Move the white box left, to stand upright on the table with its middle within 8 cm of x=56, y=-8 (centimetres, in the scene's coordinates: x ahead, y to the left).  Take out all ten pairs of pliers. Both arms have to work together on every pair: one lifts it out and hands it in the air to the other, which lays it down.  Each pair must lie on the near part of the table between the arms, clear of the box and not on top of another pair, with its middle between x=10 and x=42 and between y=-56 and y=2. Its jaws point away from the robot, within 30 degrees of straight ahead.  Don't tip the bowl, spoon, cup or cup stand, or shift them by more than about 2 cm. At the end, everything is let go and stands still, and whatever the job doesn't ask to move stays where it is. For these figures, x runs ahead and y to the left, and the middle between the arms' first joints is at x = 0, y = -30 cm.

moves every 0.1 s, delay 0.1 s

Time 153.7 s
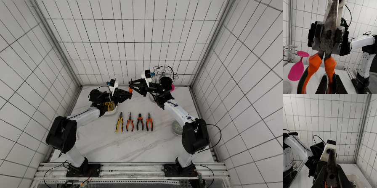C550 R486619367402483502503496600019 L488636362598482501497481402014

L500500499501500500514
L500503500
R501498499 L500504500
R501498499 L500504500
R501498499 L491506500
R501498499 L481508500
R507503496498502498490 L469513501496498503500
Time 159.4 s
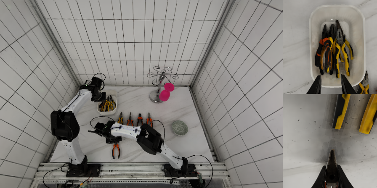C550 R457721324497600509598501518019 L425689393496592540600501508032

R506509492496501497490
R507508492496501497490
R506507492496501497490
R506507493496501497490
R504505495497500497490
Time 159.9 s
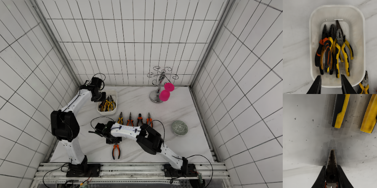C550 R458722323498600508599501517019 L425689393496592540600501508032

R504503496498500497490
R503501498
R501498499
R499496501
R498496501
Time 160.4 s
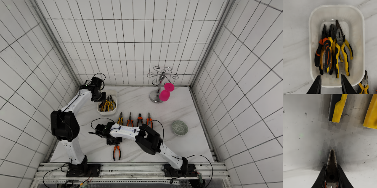C550 R459724322501600506599498517019 L425689393496592540600501507032

R498496502
R497496502
R497497502
R498498502
hold
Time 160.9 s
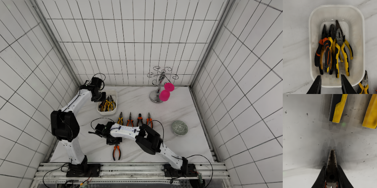C550 R459723322500600506599499517019 L425689393496592540600501507032

hold
hold
R500499501500500501518 L500500500501500500516
R500499501500500501518 L500500500501500500516
R500500500500500500516 L500500500500500500509
R501499500
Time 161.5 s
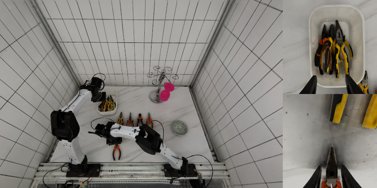C550 R459723322500600506599499517035 L425689393496591540600501507047

hold
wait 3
R500485500501500503500
R500470500502500506500
R500456501504500509500 L503505503498499501500
R500446501505500511500 L507509505496498503500
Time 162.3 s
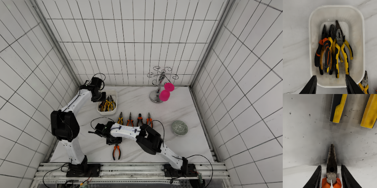C550 R458718322497600507599502517035 L425689393496591540600501507047

R500445500505500512500 L511513508494498504500
R502463500503500508500 L509513504494498504500
R511473507502500505500 L511520505490496505500
R518478515501500503500 L513524508487494507500
R521479517 L516525511486494508500
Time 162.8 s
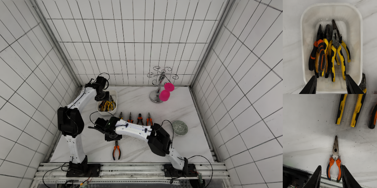C550 R459702323485598511598513517035 L431693399493594535600504508047

R521479521 L514535505485494508500
R519484518 L506537498485494508500
R515490512 L499533497488494507500
R510495505 L495529497492495506500
R507498501 L492524496494496505500
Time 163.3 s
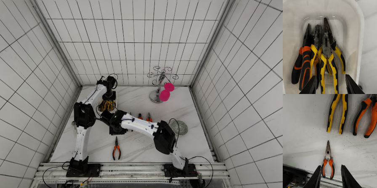C550 R464697330483598512598515516035 L437704404487596523599511511047

R505498500 L492520497496498504500
R504498500 L492520498497498503500
R503497501 L493521498497498503500
R503497501 L494519497497499503500
R502497501 L494519498497499503500
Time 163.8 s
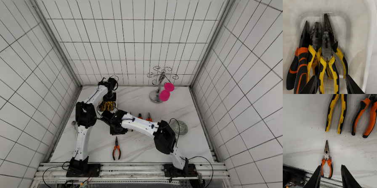C550 R465697329484598512597514517035 L436709404486597521599512512047

R502498501 L493519498497499503500
L493520498497499503500
L492522497497499503500
L492519497497499503500
L492516497497499503500
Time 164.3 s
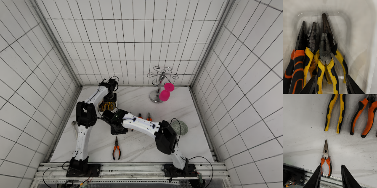C550 R466696329484598512597514518035 L437712404486597521599512512047

L492512497497499503500
L492511496497498503500
L492511496497499503500
L493511496497499503500
L494508497497499502500
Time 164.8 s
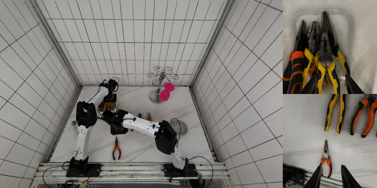C550 R466696330484598512597514518035 L435714404484597520598514512047

L497504498
hold
L500496499
L501496500
L501496500
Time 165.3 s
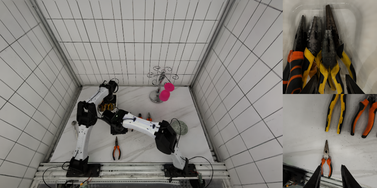C550 R465696330483598512597515518035 L434716403483597518598515512047

L501496501
L501495502
L501495502
L501496502
L501498501
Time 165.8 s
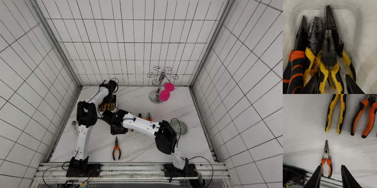C550 R465696330483598512597515518035 L434715404483597518598515512047

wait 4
L499503500
L498506501
L497509501
L496512501
L495515501
L495515501
L496514501
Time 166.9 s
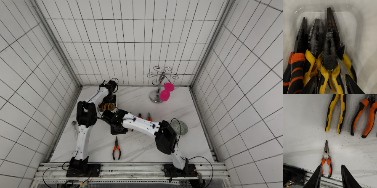C550 R465696330483598512597515518035 L434716405483597519598514513047

L497514499
L498513498
L498513497
L498512497
L498512497
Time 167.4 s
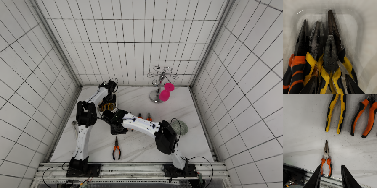C550 R465696330483598512597515518035 L433717405483597520598514514047

L498510498
L499508499
L500505499
L501503499
hold
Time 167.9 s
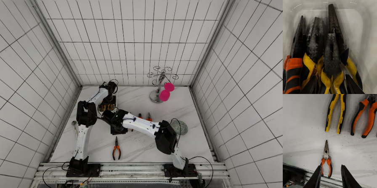C550 R465696330483598512597515518035 L433720405483597518598515513047

hold
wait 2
L501500499500500500460
L501499499500500500460
L499499499500500501460
L499499499500500501460
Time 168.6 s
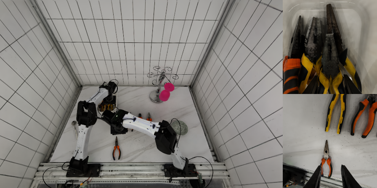C550 R465696330483598512597515518035 L433720405483597519598514512041

L499499499500500501460
hold
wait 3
R502497503501501504500 L498489505
R503495506501501507500 L497479511501501502490
R505488510501502513506 L499464512506501502490
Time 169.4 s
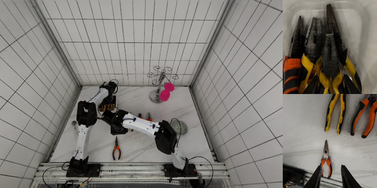C550 R466697330484598511597514517035 L433720405483597518598515512041

R503478515502503519506 L501451511511502502490
R498476513503501518500 L501452508512501501490
R495476512503500518505 L502438507515501497490
R493480511503499518505 L504425509518502493490
R494486507502499514500 L505430512518502493490
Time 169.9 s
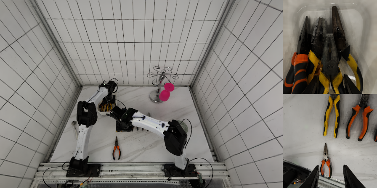C550 R471694334468594512595530512045 L432714404481596519598517512041

R495484509502499514500 L508430512518502491490
R495479512503500517500 L513434509515503485490
R499477514503500521500 L517436504511504478490
R501474516503501524508 L523437500509504473490
R499470518504501526508 L526438497508505470490
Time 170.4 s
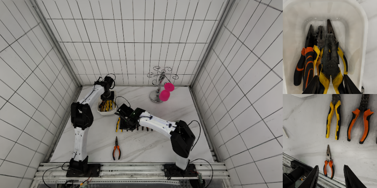C550 R474693337457589513590543508047 L435702403493596526599504511041

R496469518505500527507 L532438496509505468490
R495469518505500527500 L537439495510505467490
R495469517504500527500 L539442492509505466490
R495467518504500527500 L540444493509505465490
R496466517505500528505 L539444495509504464490
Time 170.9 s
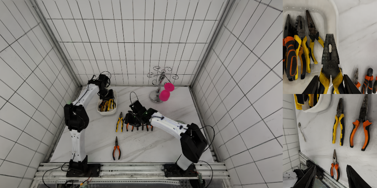C550 R479687344435574517575566503055 L444693397527594522595471508041

R496465517505501528505 L539442496510504464490
R497464516505501528505 L540439497511504463490
R497462517506500528500 L541436497511505463490
R498461518506500528505 L541434497512505462490
R499460517506500529500 L541433496512505462490
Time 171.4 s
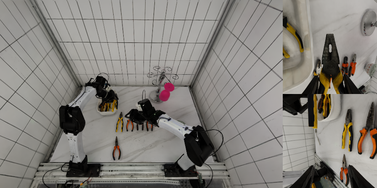C550 R482683350419554522555583498063 L454689392556581519581442508041

R500459516507500529505 L540432494512505461490
R501458515507500528500 L540430494512506461490
R498461510508499522506 L532433499513506469490
R498459511508499522500 L532431498513506468490
R500461511508500523500 L533430496513507467490
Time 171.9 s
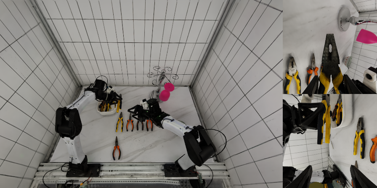C550 R484677356409532526532595497071 L463684388577561520560421510041

R505463514507501525500 L536429489512508463490
R503471511506500519500 L530431493514508470490
R501473510506499518500 L530429493515509471490
R498477505506498513500 L523430496516509477490
R499481503505498511500 L518433495516508479490
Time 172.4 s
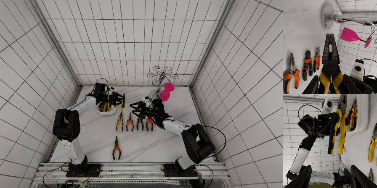C550 R487670361406512530512599498071 L471680386589540520538409513041

R501483504505499511500 L518434492516509479490
R503484506505500512500 L519436489515509478490
R504486507504500512500 L521437487515509479490
R503485506504500511500 L520436488516509480490
R502483504505500510500 L517435489517509481490
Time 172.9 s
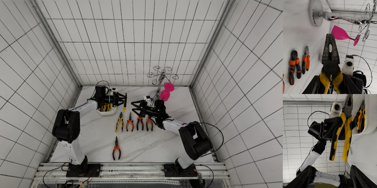C550 R488668363405503532503600498071 L475678385594528520525404515041

R501485502506499508500 L512436491518509485490
R501487502505499507500 L510438490518508486490
R502489503504500507500 L511441488517508486490
R502490503504500507500 L512444486517508486490
R502491503504500506500 L511446486516509487490
